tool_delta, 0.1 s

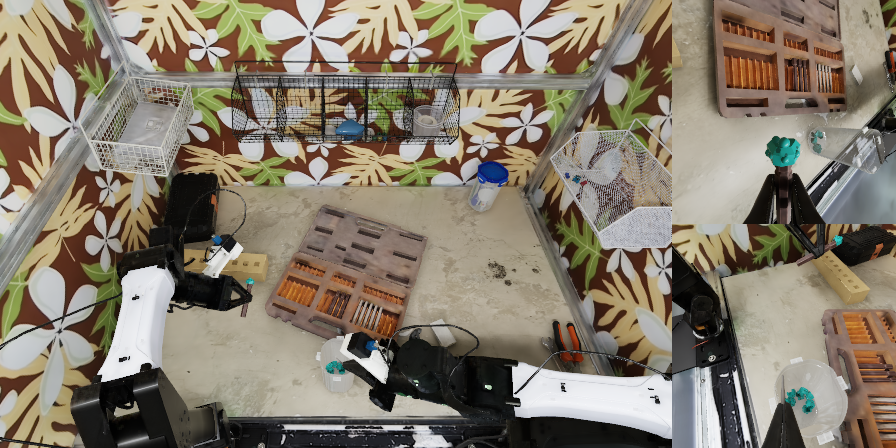R 24 692 219, -80 51 31, 37 0 93, 2. L -194 701 365, 63 74 22, 76 -54 -36, 11. Camera 885, 0 78 63, 100 0 0

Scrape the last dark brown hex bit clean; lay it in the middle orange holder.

R500500500500500500498 L452583518477473486489
